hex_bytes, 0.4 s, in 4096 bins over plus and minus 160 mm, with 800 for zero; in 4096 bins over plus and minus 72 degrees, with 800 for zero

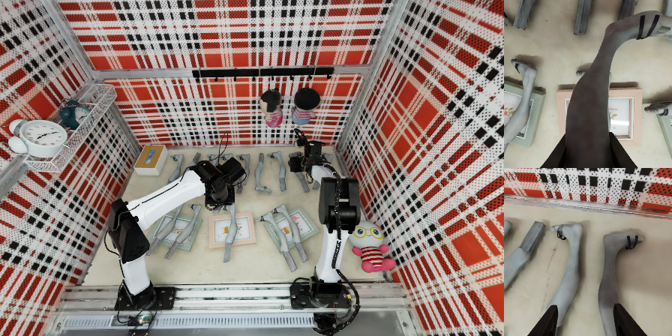R 195 776 675, -25 67 69, 96 12 24, 54. L -126 712 427, -4 96 27, 100 2 7, 30. Camera 876, -1 77 64, 100 2 0

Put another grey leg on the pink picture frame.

698887A3D7E67EA7E16BD4D67BE9768D89976BFCCD
